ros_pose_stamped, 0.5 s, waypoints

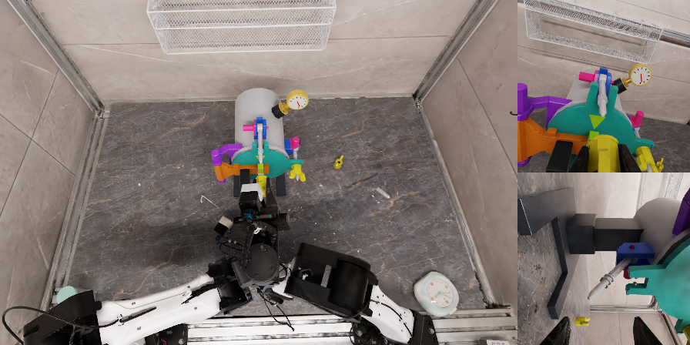R 314 13 76, 99 -14 0, 0 0 100, 51. L 284 13 284, 100 -3 1, -3 -97 23, 21. Camera 33 30 838, 45 -2 -89, -4 -100 0
right_pose: {position: {x: 0.3137, y: 0.0133, z: 0.0762}, orientation: {x: 0.534, y: 0.466, z: 0.464, w: 0.532}}
right_gripper: {position: 0.0505}
left_pose: {position: {x: 0.2840, y: 0.0133, z: 0.2844}, orientation: {x: 0.702, y: 0.070, z: 0.703, w: 0.094}}
left_gripper: {position: 0.0208}

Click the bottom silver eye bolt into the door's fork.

right_pose: {position: {x: 0.3149, y: 0.0136, z: 0.0777}, orientation: {x: 0.535, y: 0.462, z: 0.469, w: 0.529}}
right_gripper: {position: 0.0513}
left_pose: {position: {x: 0.2878, y: 0.0150, z: 0.2830}, orientation: {x: 0.702, y: 0.068, z: 0.703, w: 0.090}}
left_gripper: {position: 0.0104}
